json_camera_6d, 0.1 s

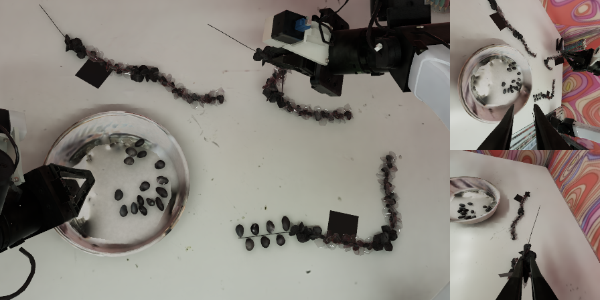R 74 -130 824, -80 -3 60, 15 -98 14, 10. L -180 40 719, 46 -28 84, 77 -34 -54, 27. Camera 853, 7 -35 -94
{"right": {"position": [0.074, -0.130, 0.824], "rotation": [-0.585, -0.203, -0.785, 0.147, -0.979, 0.143], "gripper": 0.010}, "left": {"position": [-0.180, 0.040, 0.719], "rotation": [-0.435, -0.898, -0.064, 0.773, -0.336, -0.538], "gripper": 0.027}}

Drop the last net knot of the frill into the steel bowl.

{"right": {"position": [0.114, -0.181, 0.838], "rotation": [-0.551, -0.463, -0.695, 0.412, -0.874, 0.256], "gripper": 0.000}, "left": {"position": [-0.180, 0.040, 0.719], "rotation": [-0.435, -0.898, -0.064, 0.773, -0.336, -0.538], "gripper": 0.028}}
